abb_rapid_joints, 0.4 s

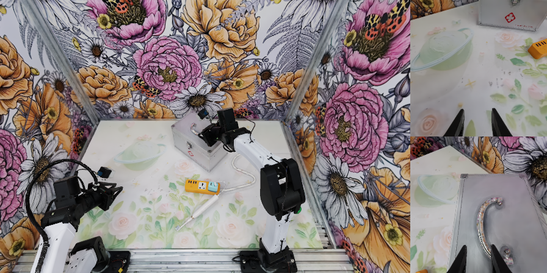R joints 20 106 84 -17 -24 -17, 467 -63 197, 53 62 -58, 75 -66 -1, 29. L joints 18 39 26 -33 37 33, 232 273 137, 70 -41 -58, -50 -86 0, 31. Camera -130 -69 868, 65 -1 -76, 0 -100 1
T_ROB_R: MoveAbsJ [19.5,106.4,84.4,-16.9,-24.0,-17.0], vmax, fine, tool0;
T_ROB_R: g_MoveTo 28.7;
T_ROB_L: MoveAbsJ [17.6,39.3,25.8,-33.2,36.5,33.0], vmax, fine, tool0;
T_ROB_L: g_MoveTo 31.4;

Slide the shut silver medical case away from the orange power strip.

T_ROB_R: g_MoveTo 28.8;
T_ROB_L: MoveAbsJ [34.5,46.7,24.5,-28.6,57.2,46.9], vmax, fine, tool0;
T_ROB_L: g_MoveTo 30.6;
